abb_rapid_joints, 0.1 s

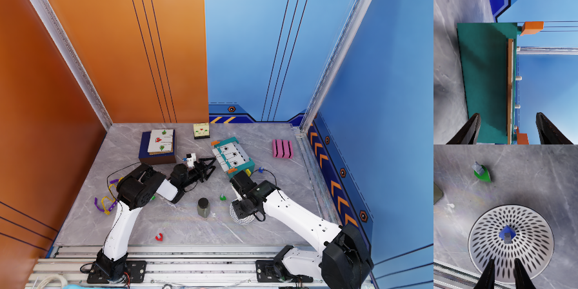R joints 38 71 49 -54 3 13, 200 -165 93, 24 10 -97, 40 -92 1, 21. L joints -33 134 59 74 21 -90, 434 -42 73, 59 -80 -3, 1 -3 100, 61. Camera -134 -58 879, 65 0 -76, 0 -100 0
T_ROB_R: MoveAbsJ [37.5,71.4,49.3,-54.0,3.1,13.1], vmax, fine, tool0;
T_ROB_R: g_MoveTo 21.4;
T_ROB_L: MoveAbsJ [-32.6,134.0,59.0,73.6,21.0,-89.7], vmax, fine, tool0;
T_ROB_L: g_MoveTo 61.2;

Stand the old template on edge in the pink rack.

T_ROB_R: g_MoveTo 22.5;
T_ROB_L: MoveAbsJ [-32.7,135.6,60.1,75.9,21.3,-89.7], vmax, fine, tool0;
T_ROB_L: g_MoveTo 61.5;
